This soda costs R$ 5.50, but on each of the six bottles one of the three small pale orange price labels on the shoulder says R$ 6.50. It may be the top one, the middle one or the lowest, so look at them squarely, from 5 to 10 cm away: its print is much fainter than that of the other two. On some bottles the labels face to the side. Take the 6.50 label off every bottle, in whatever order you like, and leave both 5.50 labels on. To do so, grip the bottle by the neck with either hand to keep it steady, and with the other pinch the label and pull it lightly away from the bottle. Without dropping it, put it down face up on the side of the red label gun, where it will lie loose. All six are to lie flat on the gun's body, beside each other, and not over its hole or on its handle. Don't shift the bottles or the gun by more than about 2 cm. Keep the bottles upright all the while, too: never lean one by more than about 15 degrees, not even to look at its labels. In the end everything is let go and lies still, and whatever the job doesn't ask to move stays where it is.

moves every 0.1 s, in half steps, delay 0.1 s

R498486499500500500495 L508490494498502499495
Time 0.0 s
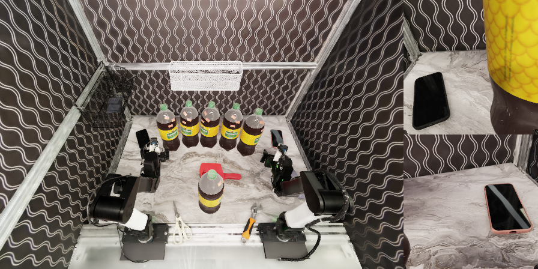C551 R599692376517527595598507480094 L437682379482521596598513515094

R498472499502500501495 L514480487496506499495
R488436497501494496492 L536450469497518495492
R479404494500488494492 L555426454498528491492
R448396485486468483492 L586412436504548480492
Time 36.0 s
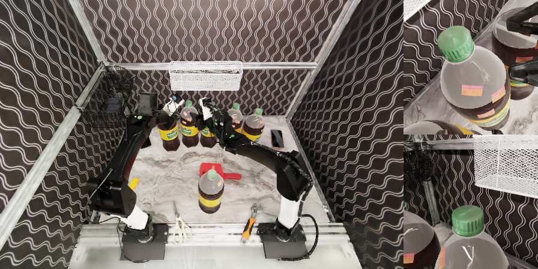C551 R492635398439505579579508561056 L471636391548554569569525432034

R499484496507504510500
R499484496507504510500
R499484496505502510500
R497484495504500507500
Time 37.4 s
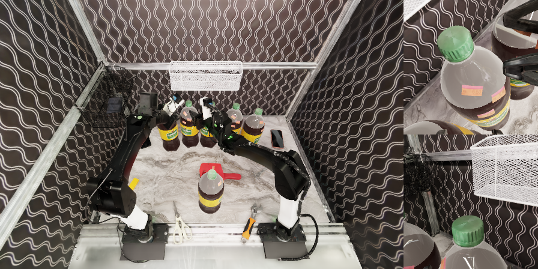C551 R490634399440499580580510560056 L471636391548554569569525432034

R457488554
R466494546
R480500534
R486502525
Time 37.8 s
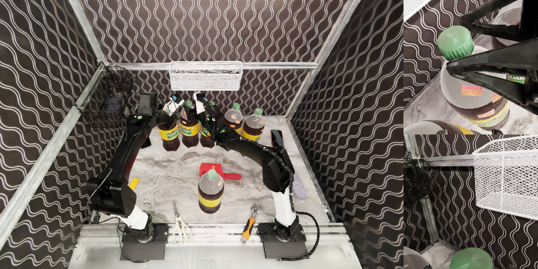C551 R483632407440497580580510560056 L471636391548554569569525432034

R495502517
R499500510
R502500509499498498495
R502498509498498499495
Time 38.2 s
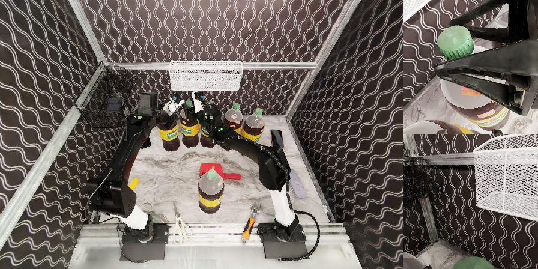C551 R482633409440499580580510560055 L471636391548554569569525432034

R502496509498500499492
R502496509498500499493
R500498506498500499492
R501502504498498499492
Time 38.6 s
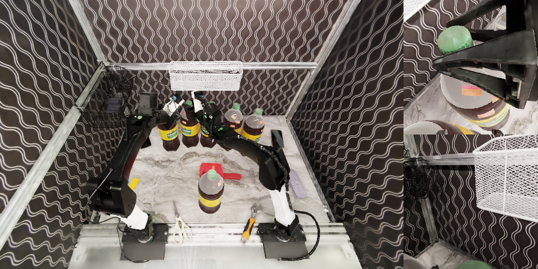C551 R481632409440499580580510560044 L471636391548554569569525432034

R499504502498498499492
R499504502500500500492
R499502502501500498492
R498500499500498500492
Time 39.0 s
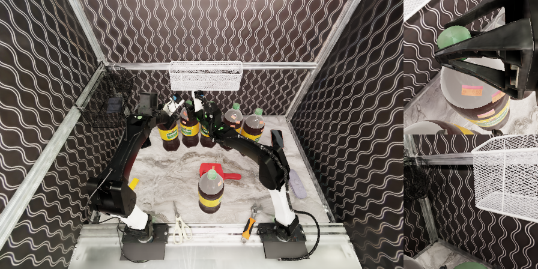C551 R482632409440499580580510560033 L471636391548554569569525432034

R498500499500500500492
R496500499500498500495
R498500499500498500495 L508506509
R500500500500500500506 L514512517
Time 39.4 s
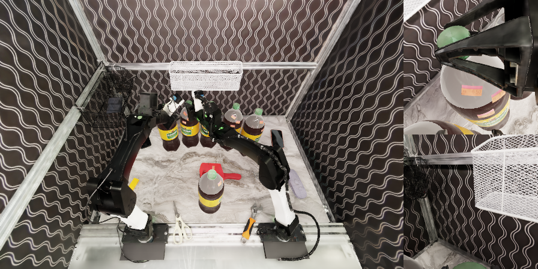C551 R482632410440499580580510560032 L471636391548554569569525432034

L526526533500502500500
L533540551
L531548557
L523548557496498501500
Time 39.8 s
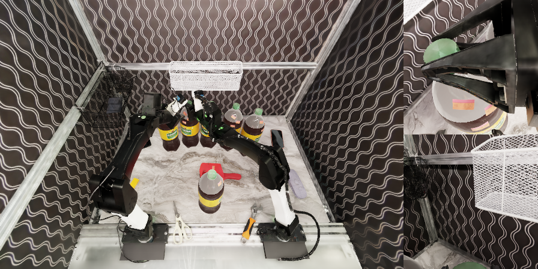C551 R482632410440500580580510560032 L476638393550554568567526430034

L514530546
L507514540502494499500
L503502532504494499500
L502500528504494499500
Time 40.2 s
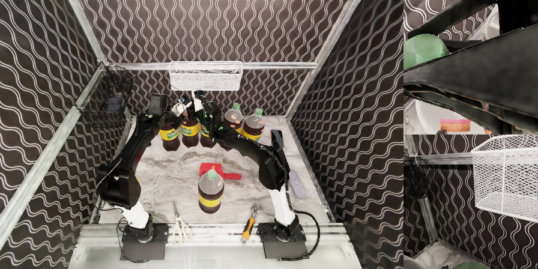C551 R482632410440500580580510560032 L478643397551555566566524429034

L499502525
L499504525
L500504523
L500504523
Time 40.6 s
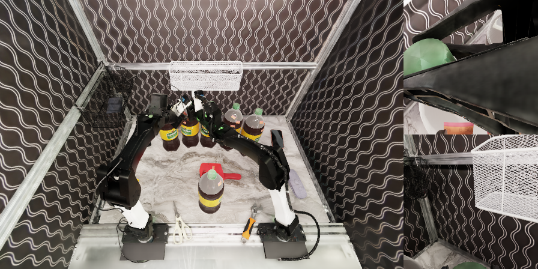C551 R482632410440500580580510560032 L478643397550555567567525430034

L501502519
L502500513
L502496507
L503494503
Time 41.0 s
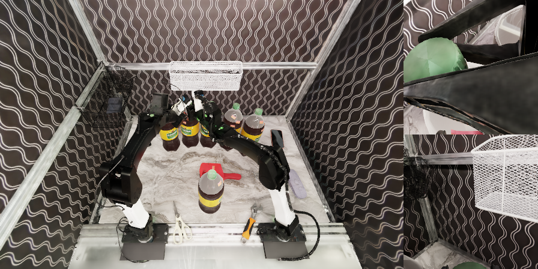C551 R482632410440500580580510560032 L478644400549555568568525431034

L504494501
L502494499
L502496499
L504496499
L504496499
L502496499
L502496499
L502496499
L502496499
L504496501501502498495
L504498501501502498495
L502498501500502500492
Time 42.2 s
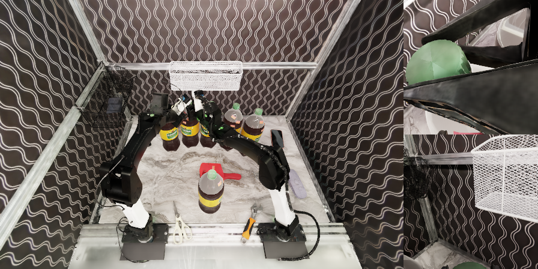C551 R482632410440500580580510560032 L478644400548555568568525432031

L502500499500502500492
L502502499498500499492
L501506498498500499492
L501506498498500501492
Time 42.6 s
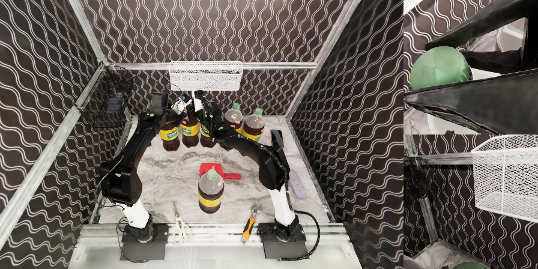C551 R482632410440499580580510560032 L478643401549554569568525432022

L501506498498500501495
L501506498498500501495
L501506498498500501506
L501506498
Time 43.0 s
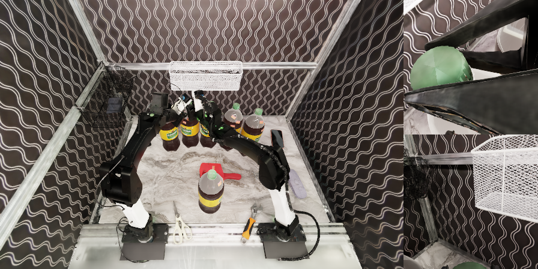C551 R482632410440499580580510560032 L478643401549554569568525432021

L501506498
L501504498
L501504498
L501504498
L501504498
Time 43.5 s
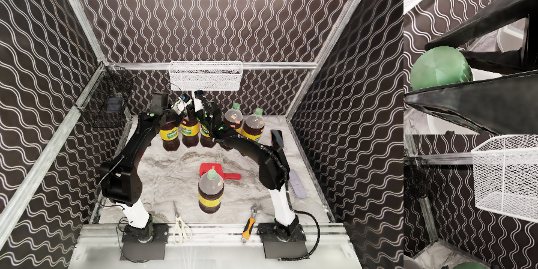C551 R482632410440499580580510560032 L478643401549554569568525432021

L501504498
L497502495
L495498490
L490494485
L487490480
L478482469
L471472456
L462464445
L458458436
R500502500500500500525 L458466446
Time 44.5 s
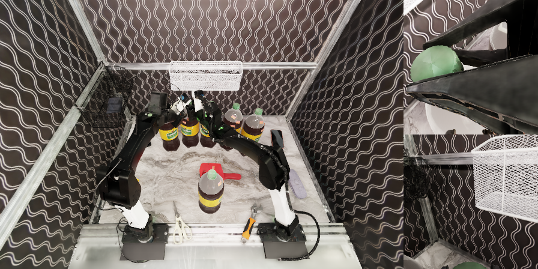C551 R482632410440499580579510560032 L478641398550554568568524431021

R500502500500500500525 L456480458
R500500500500500500515 L464498473
R500496500 L470508481495496503500
R500494500 L473508486
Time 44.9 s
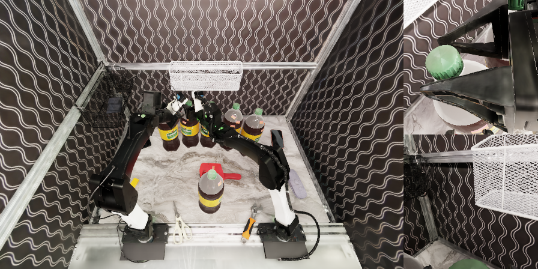C551 R482633410440500580579510560056 L475635392551553568567525430021

R500494500 L474506488
R500494500 L474504488
R500494500 L474504490
R500494500 L478504489
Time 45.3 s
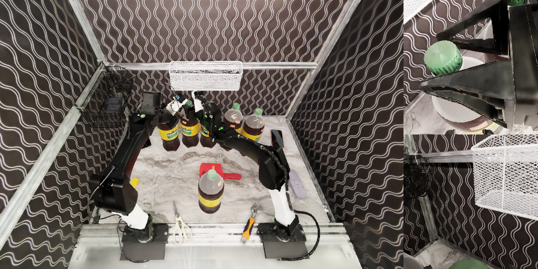C551 R482633410440500580579510560056 L474636391551554567567524430021

R500494500 L488500492
R500494500 L495500496
R500494500
R500494500 L498504501
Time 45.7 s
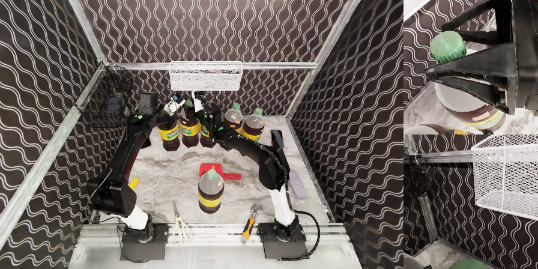C551 R482633410440500580579510560056 L472636390550554568568524431021

R500494500
R500494500
R500496500
hold
hold
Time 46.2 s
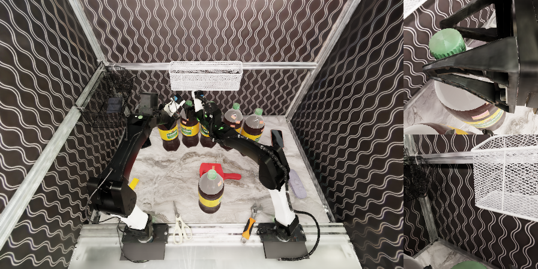C551 R482633410440500580579510560056 L472636390550555567568524431021

hold
R507498490
R514498479
R532496455
R550486436
R552464436503496490500
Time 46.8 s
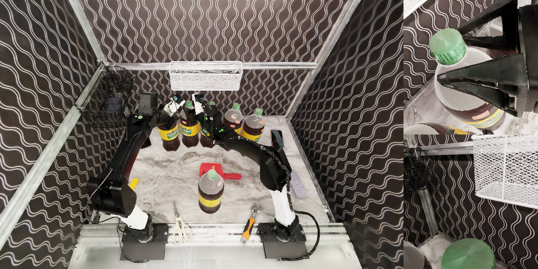C551 R483637407439503579579510560056 L472636390550555567568524431021

R544450448505492483500
R535450460501480469500
R532472463494470457500
R537480465487462450500 L505500491497504503500
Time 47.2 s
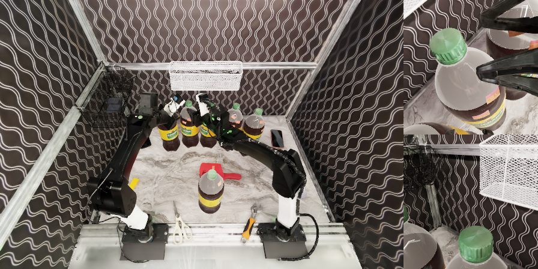C551 R489631400436508576577504564056 L472636390549555568568524431021

R543482459486456450500 L511502482494506507500
R559478448485450452500 L542526477483514514500
R572476440484446454500 L574544476477522522500
R588480449486446456500 L598562479473528528500
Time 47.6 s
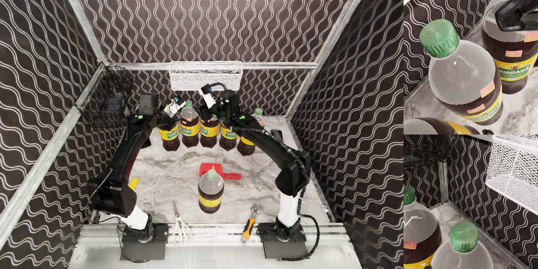C551 R496625399427525564564493576056 L474637388549559564565524428021

R595490459487446459500 L602590480468528532500
R586532475483446464500 L594606471464526537500
R577584487476444468500 L592604464467528540500
R559616497474454476500 L596602449470532545500
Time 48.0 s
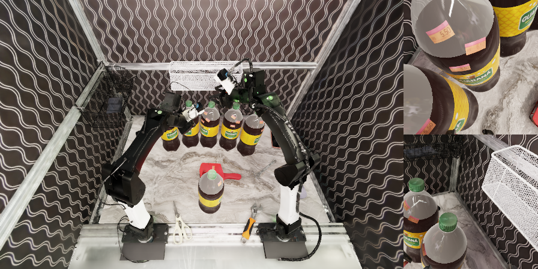C551 R511610399421531553549481585056 L489646385549571550551523417021

R548612500477462485500 L600606438471536550500
R529582492487474494500 L598614420469542556500
R515546492498480501500 L595620409470546560500
R501524488501486502500 L576620404474544561500
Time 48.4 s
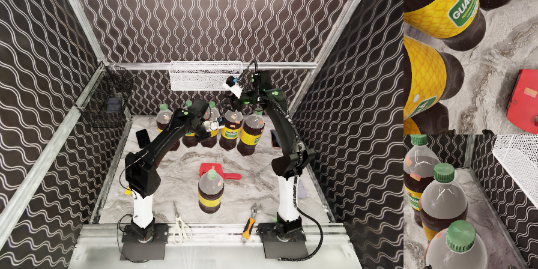C551 R523627403418544536534487593056 L510662376539588529525520405021

R497484482509490505500 L560614403476542560500
R497470476509492505500 L534600418481534551500
R499470477507492504500 L519588437486526542500
R499474477505492504500 L502570459490516528500
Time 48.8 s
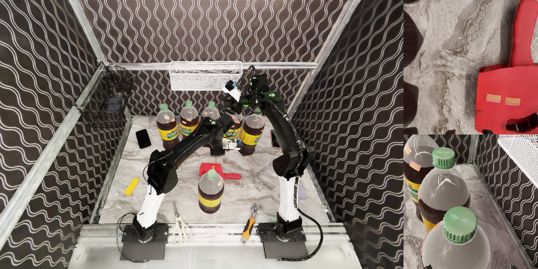C551 R523630404417544534532487594056 L523677362520597514499515401021

R499476477505494504500 L495558476492510521500
R500478479503494503500 L490548485494504515500
R501484484 L495536490495504511500
R500492494 L496528491493502508500
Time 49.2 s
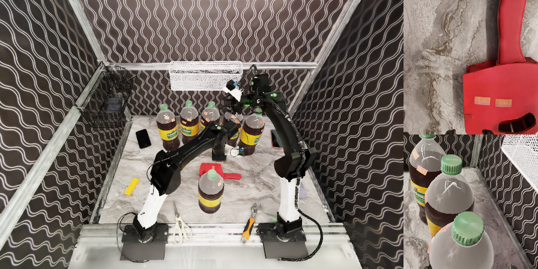C551 R523627402416542533530485594056 L523683359514598512493513401021

R498504499 L498522491494502507500
R499506502 L498522491494502507500
R501506502 L499522489493502508500
R501506504 L496522491493502508500
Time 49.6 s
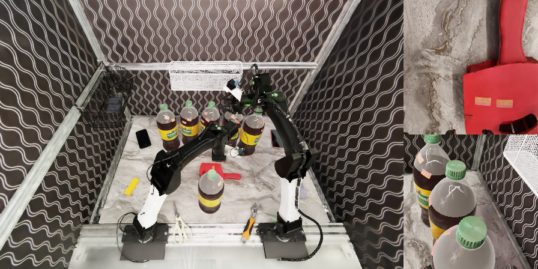C551 R523626401415541533529484595056 L522683359513598512493513401021

R499506502 L498518493494502507500
R499508504 L500506494
R499514504 L501494496
R499514504 L503490497
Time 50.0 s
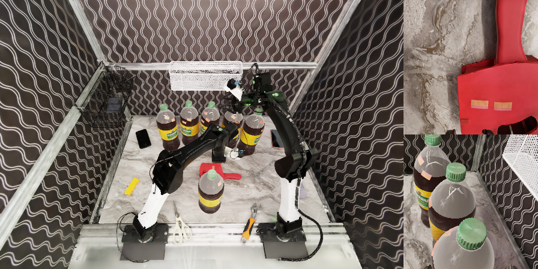C551 R523625401415541533529484594056 L522687359510599510492510401021

R499512504 L502492499
R501512504 L501496498
R501512504
R499512504
R499512504
R499510504
R501510504 L500508500
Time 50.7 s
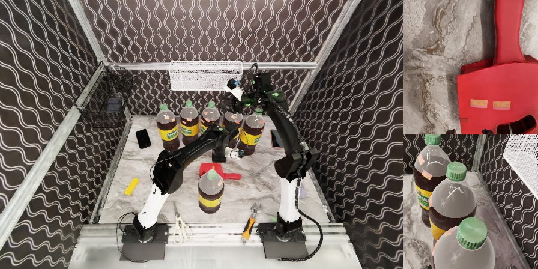C551 R523626401415541533529484594056 L522686358510599510492511401021

R499508504 L500520500
R499504502 L500548500
L501572498
L504574501
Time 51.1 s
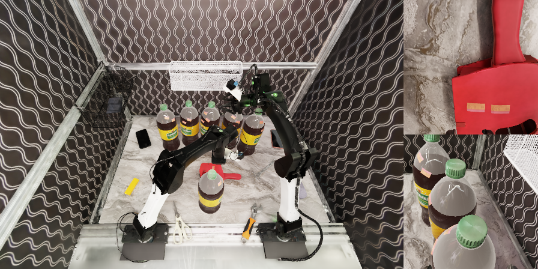C551 R522627401415541532529485595056 L521691357508599508492509401021

L508562507506498493500
L514542510507498492500
L514532510507498492500
L512520510506498493500
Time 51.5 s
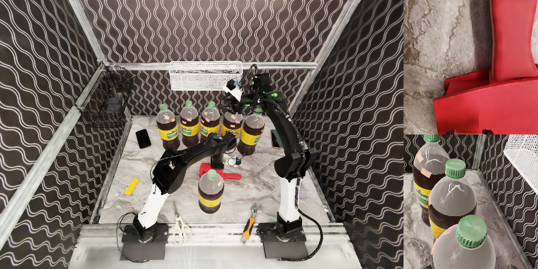C551 R522627401415541532529485595056 L521702357508599507492508401021

L507522504
L504516501
L502514501
L501512498500498500514
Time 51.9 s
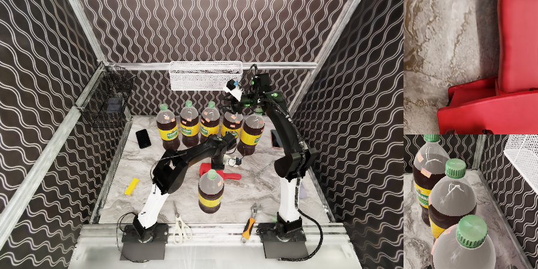C551 R522627401415542532529485595056 L522703358510599509492510401021

L499510498500498500508
L497510497
L497510497
L497508497
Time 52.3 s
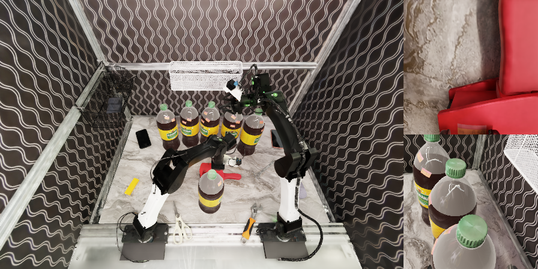C551 R523627401415542532529485595056 L522704358510599509492510401029

hold
hold
hold
hold
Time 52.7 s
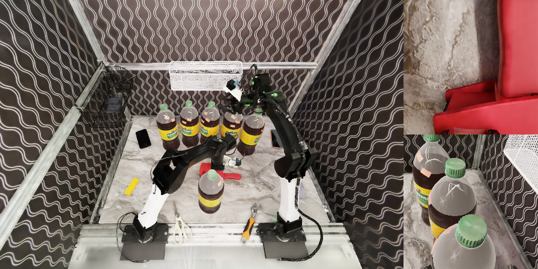C551 R523627401415542532529485595056 L522705358510599509492510401029

hold
R490502505 L500486500
R481506509 L500472500
R461514520 L501440504502500499500
R438520526 L505406512506498495500
